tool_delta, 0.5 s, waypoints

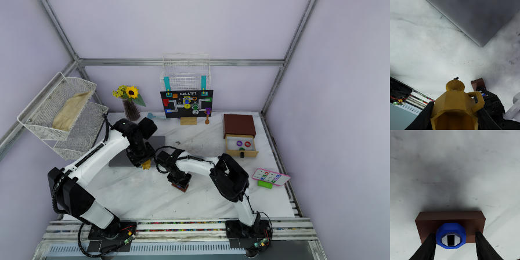R -67 846 331, 2 100 -2, 89 -3 -46, 47. L -221 695 371, 1 100 1, 77 -1 64, 44. Camera 881, 1 78 63, 100 -1 0

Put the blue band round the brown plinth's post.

R536537400524506475501 L483520509496501505456
